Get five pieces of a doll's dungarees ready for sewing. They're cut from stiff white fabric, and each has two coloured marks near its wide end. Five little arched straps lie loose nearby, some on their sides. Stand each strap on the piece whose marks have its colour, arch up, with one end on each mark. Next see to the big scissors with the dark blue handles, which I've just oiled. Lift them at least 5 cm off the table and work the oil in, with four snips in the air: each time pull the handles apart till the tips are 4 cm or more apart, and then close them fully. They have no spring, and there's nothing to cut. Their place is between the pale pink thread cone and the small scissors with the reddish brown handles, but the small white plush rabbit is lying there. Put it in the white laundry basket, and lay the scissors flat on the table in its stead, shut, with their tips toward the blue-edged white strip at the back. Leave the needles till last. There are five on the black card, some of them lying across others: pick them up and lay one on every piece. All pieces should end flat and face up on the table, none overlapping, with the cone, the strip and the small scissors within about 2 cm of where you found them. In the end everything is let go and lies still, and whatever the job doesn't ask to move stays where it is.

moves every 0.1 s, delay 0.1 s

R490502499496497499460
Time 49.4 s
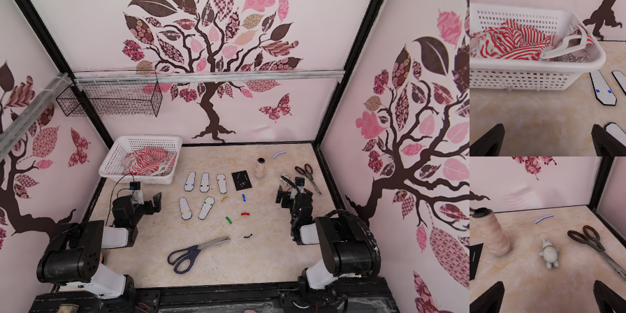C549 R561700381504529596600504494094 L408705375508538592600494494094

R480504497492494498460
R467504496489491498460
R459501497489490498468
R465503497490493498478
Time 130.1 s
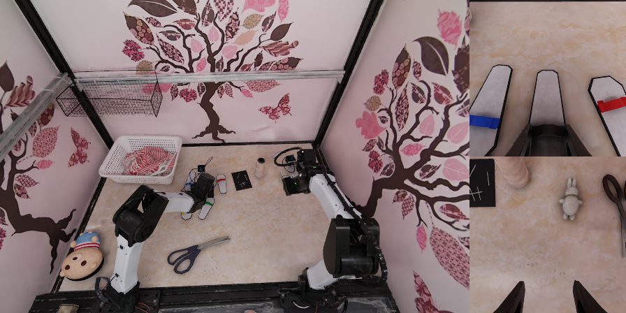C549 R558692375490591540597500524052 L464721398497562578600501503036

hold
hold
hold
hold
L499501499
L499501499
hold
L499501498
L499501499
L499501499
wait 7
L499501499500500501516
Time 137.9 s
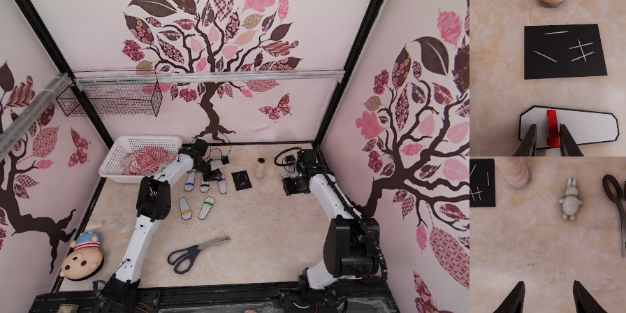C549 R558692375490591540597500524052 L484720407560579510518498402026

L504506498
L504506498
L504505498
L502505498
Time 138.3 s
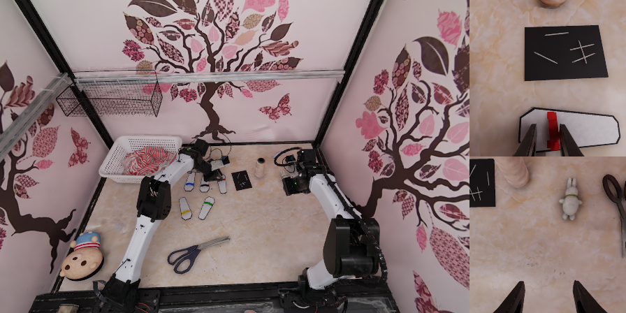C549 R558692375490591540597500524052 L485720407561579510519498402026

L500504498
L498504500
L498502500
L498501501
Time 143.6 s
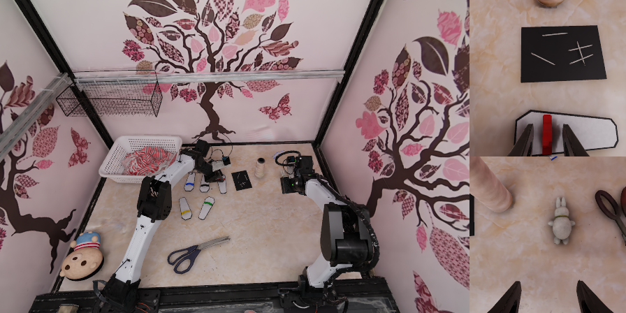C549 R561706388492585553599500515059 L485720407560579510519498402033

R508509542506501500500 L489463499498495494500
R507505538506501500500 L488466499497494494500
R505502525505501500500 L483466495493490491500
R502497513504500500500 L482468491489487488500
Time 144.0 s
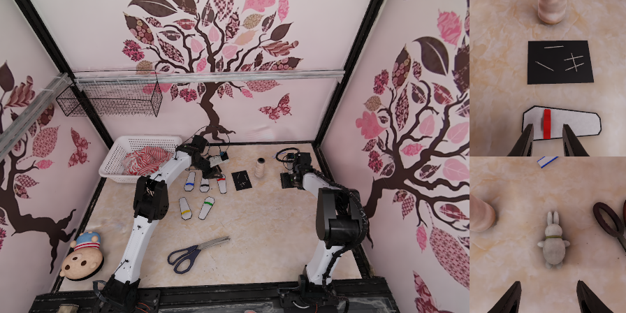C549 R562710397493584554599500513059 L483710407564576512522496403033

R501493510504500500500 L480471484485485486500
R501494509503500500500 L481468484486484483500
R501494509503500500500 L483467482487483482500
R501495508503500500500 L485468481488483482500
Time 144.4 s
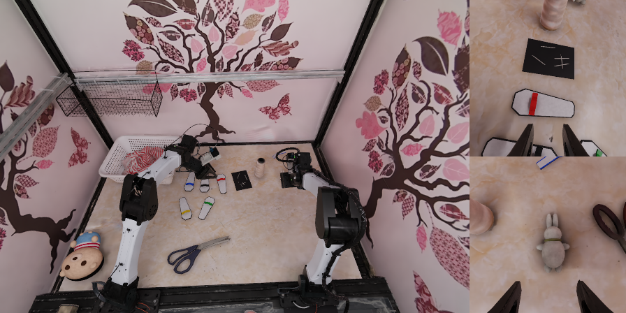C549 R562710398493583555599500513059 L476704399571570509535476409033

R501497507 L487471480488483482500
R501500504 L487474480488483481500
R501501502 L486477479488482481500
L486478480488482481500
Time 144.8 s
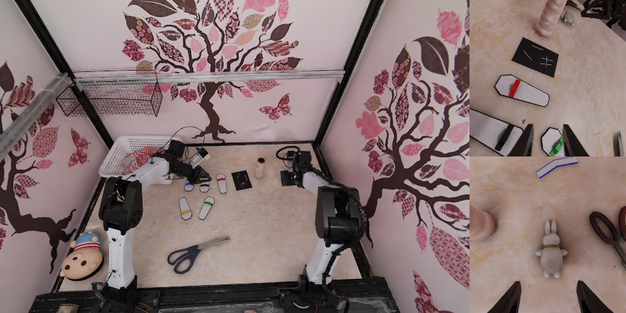C549 R563709399493582557599500513059 L471698389579559512545456422033

L486477481489482482500
L486475482490483482500
L485476481489483482500
L485476480489483482500
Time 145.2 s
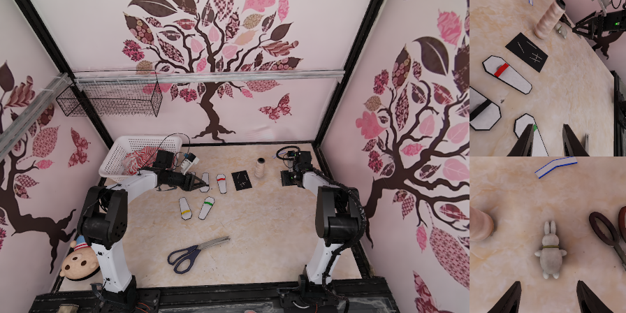C549 R563709399493582557599500513059 L466693379585549519549439438033

L484478480488483482500
L484478480488483482500
L484478480489483482500
L483478480489482482500
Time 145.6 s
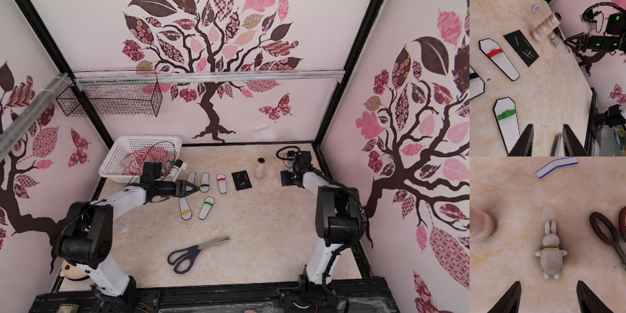C549 R563709399493582557599500513059 L461689369588538527547423457033

L483478479488482482500
L483478480488482482500
L483480480487482482500
L482483479486482483500
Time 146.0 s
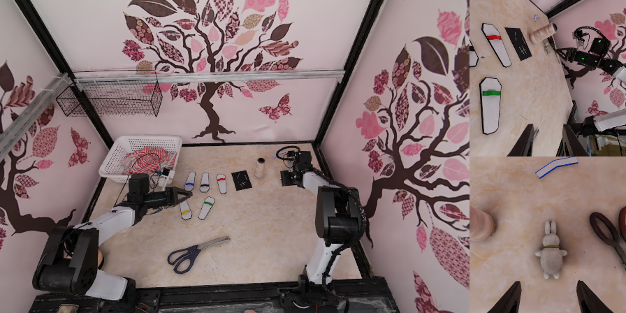C549 R563709399493582557599500513059 L456684359588529538539411476033

L487488489490487487500
L487489491491487489500
L487492492491488490500
L486495489491487490500
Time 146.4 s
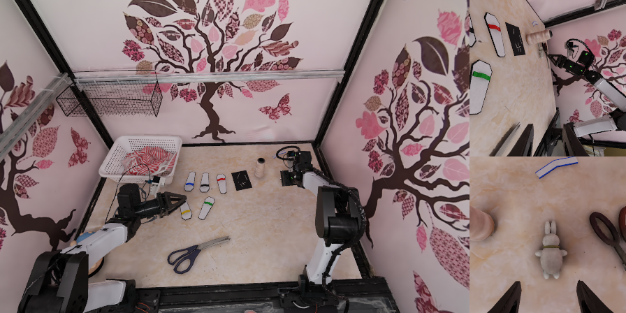C549 R563709399493582557599500513059 L453681353587523544530405491033

L488495495494489493500
L489497498494490494500
L489498500495490495500
L489499499495490496500
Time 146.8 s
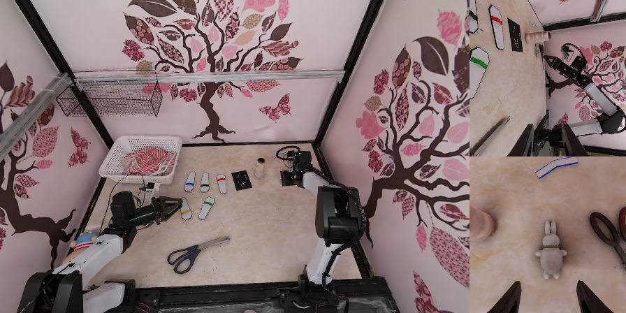C549 R563709399493582557599500513059 L451679349586520548523403499033

L490500498496491496500
L490500499496491496500
L490502499494491496500
L490501499495491496500
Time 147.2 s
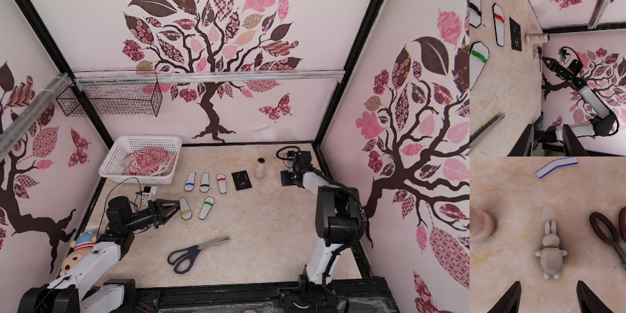C549 R563709399493582557599500513059 L450678346584518551519402504033

L491502502496492498500
L492505503496493499500
L493506505497494500500
L493506506498494500500
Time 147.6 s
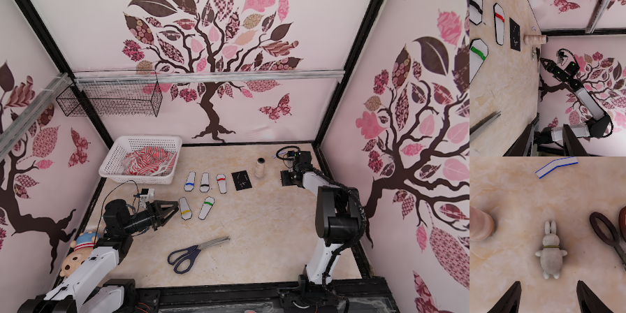C549 R563709399493582557599500513059 L449677345583517552516402506033

L494506506498495500500
L494505506499495501500
L495503505500496501500
L496502504
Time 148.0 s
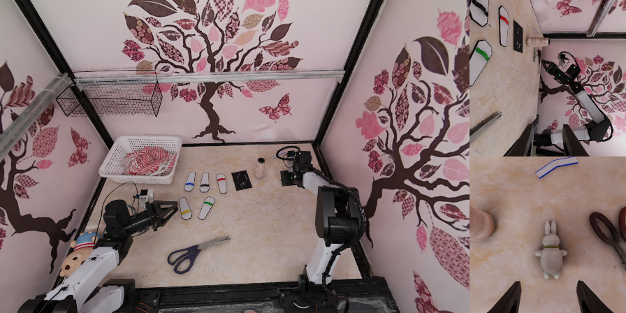C549 R563709399493582557599500513059 L448678346582518555516402508033

L498502502
hold
hold
hold
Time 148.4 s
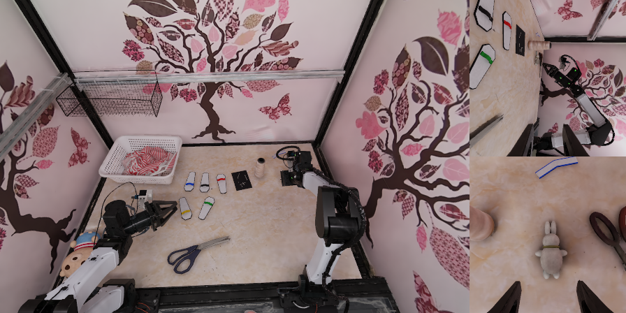C549 R563709399493582557599500513059 L447679347580518556516402509033

hold
R500508504
R500516508
R500522511
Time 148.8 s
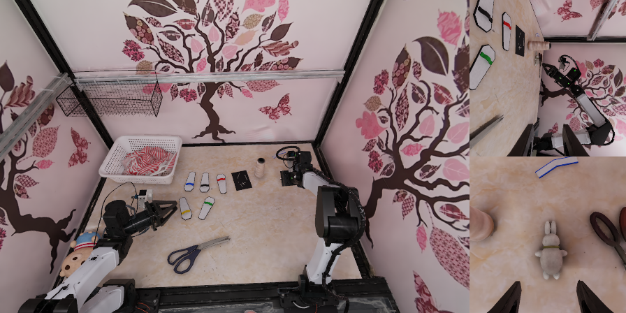C549 R563711400493582556599500513059 L447679347580518556517402508033

R500520512
R500513513
R500503511504500500500
R499500511504500500500
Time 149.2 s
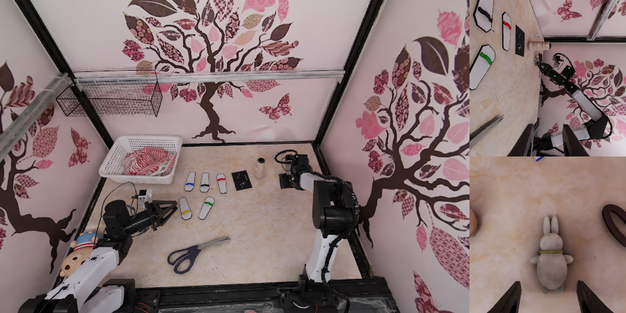C549 R563719402493584554599500513059 L447679347580518556517402508033

R499500510503500500500
R499504509
R499506508
R499506507
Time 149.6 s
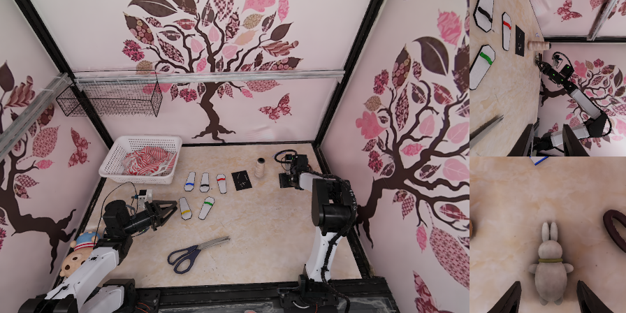C549 R563720404493583555599500513059 L447679347580518556517402508033

R499504508
R499501507
R499499506
R499497505
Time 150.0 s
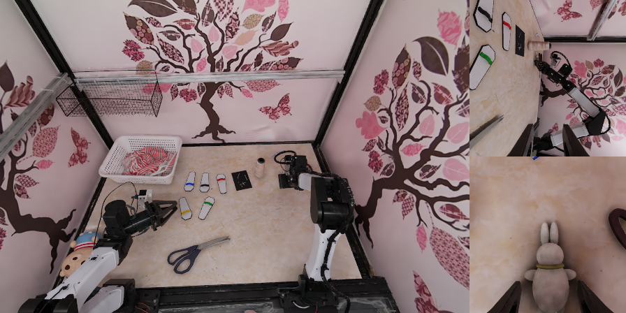C549 R563722404493583555599500513059 L447679347580518556517402508033

R499497504
R499497504
R499498503
R499498503
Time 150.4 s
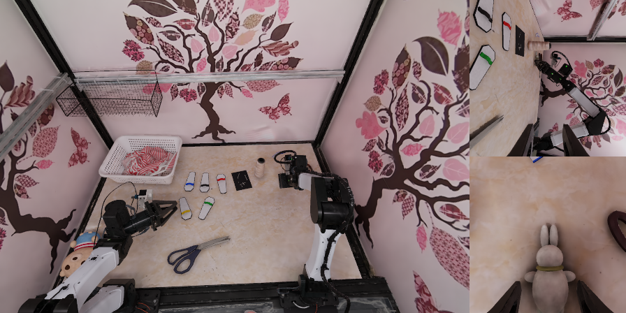C549 R563722405493582556599500513059 L447679347580518556517402508033

R499499502
hold
hold
hold
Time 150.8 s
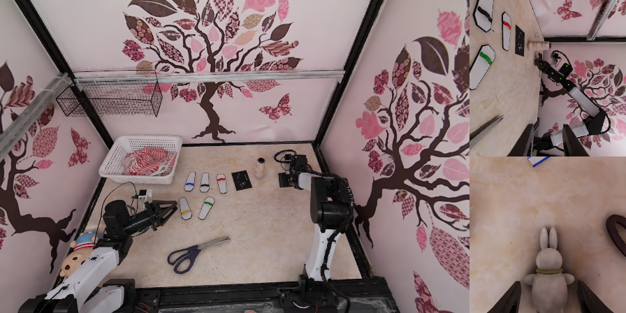C549 R563721406493582557599500513059 L447678347581518556517402508033

hold
R500500499500500500460
R500500500500500500460
R500500500500500500475
R500500499500500500493
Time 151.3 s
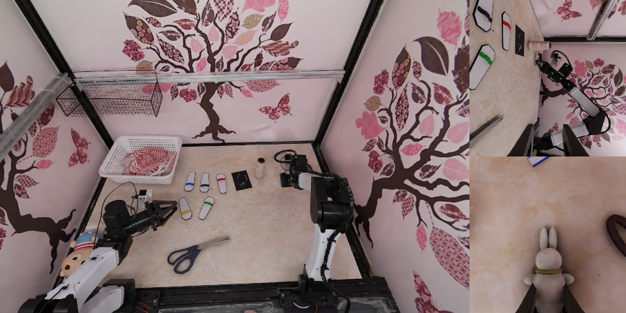C549 R563721406493582557599500513024 L447678347581518556517402508033

R500500499500500500493
R500500500500500500493
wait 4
R500488502502500500490 L508502506500500500532
R500476505504500501490 L516503512500500500532
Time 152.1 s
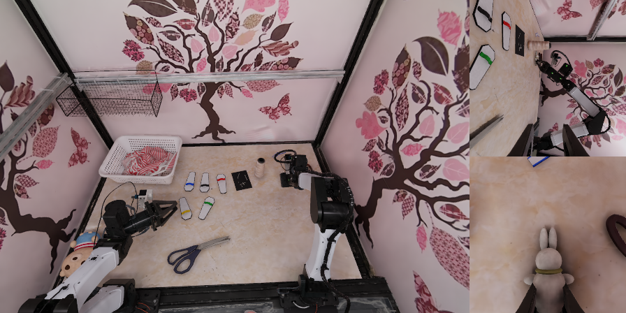C549 R563721406493582557599500513024 L448679347581518556517402508047

R498461503502499505490 L526505520500499500517
R496448500501498510490 L530501527501497499500
R489442490500497515490 L529495532504495499500
R484444479498497518490 L526488536506494498500
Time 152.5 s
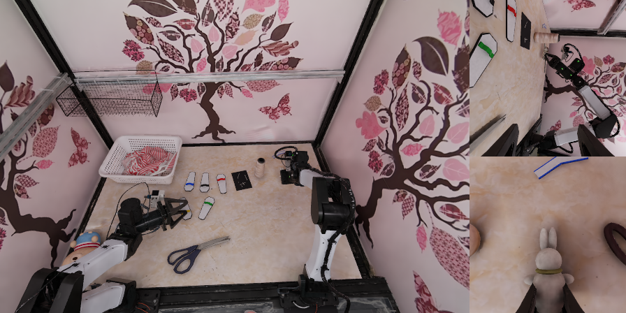C549 R562712407486581557599506515024 L458686350583524550519403514064

R482458474496497517490 L519483533508493498500
R475470468494497519490 L519484531507493497500
R472477463493497520490 L521487530506494497500
R474481464494497518490 L521489528504495497500
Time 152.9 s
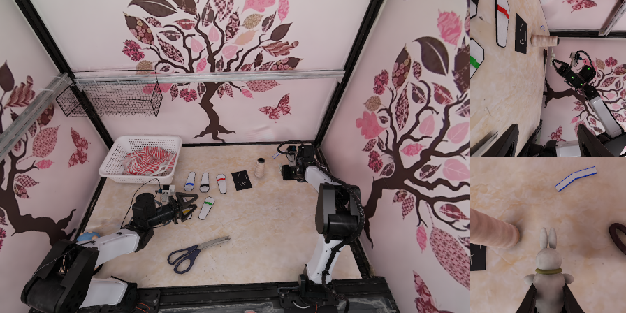C549 R556703401472579554596522518024 L466686357582522552519402511064

R471484460494497519490 L512488522504495498500
R468486459494496520490 L504486515504495498500
R470488462494497518490 L500486511504495498500
R469486462495497519490 L500488509503496498500
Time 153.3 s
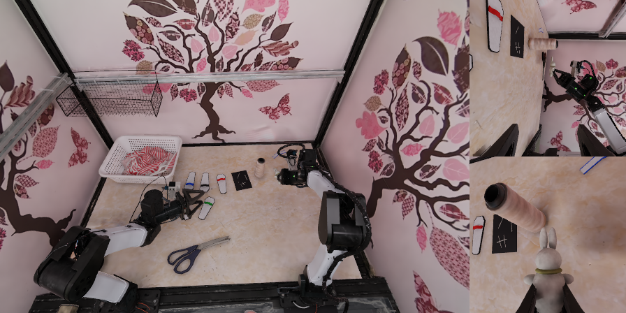C549 R549701390458576549590539518024 L469687360581522554519402510064

R467484461495496520490 L500488508503497498500
R468485463496496519490 L500489508502498498500
R467483465497496519490 L501490507502498498500
R465482465497496520490 L500493505
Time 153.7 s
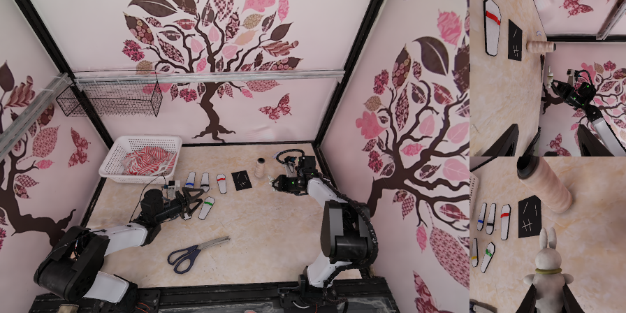C549 R541699381445571543582554517024 L469684362581520556518402509064

R468483468497496519490 L500498502
R464482471497496520490
R461481473497496520490
R463483476497496519490
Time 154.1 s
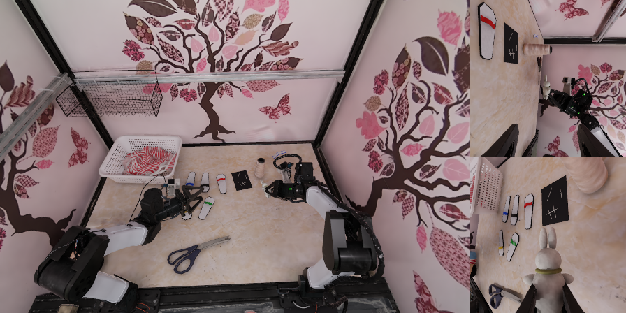C549 R531696372432562538572568516024 L469683362580519557517402508064

R460481479497496520490
R459479484497497521490
R461481486498497519490
R459479490498497520490
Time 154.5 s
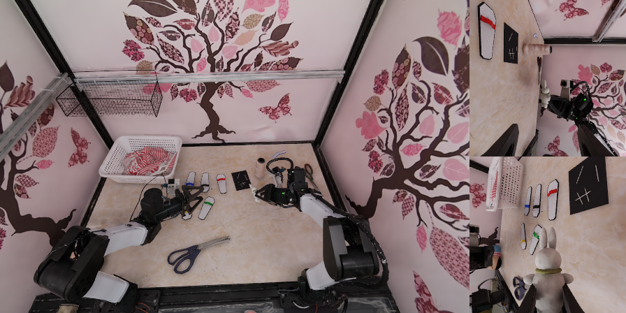C549 R519695366421552532558580514024 L469683362580519557517402508064

R458477494498497521490
R462478496499497519490
R460482496497497520490
R459487496495497520490
